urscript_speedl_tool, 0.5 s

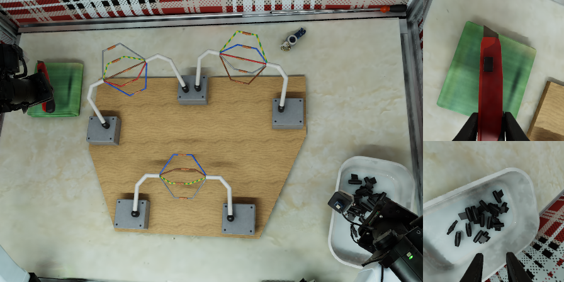R 225 819 60, 7 89 45, 53 -41 74, 25. L -564 846 386, -10 92 39, 95 -2 30, 28. Camera 942, -14 95 26, 99 14 0

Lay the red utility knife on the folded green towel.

speedl(in_tool([0.000, 0.000, 0.000, 0.00, 0.00, 0.00]), a=5) # right
rq_move(180) # right
speedl(in_tool([0.005, 0.011, 0.063, 0.08, 0.00, -0.15]), a=5) # left
rq_move(255) # left
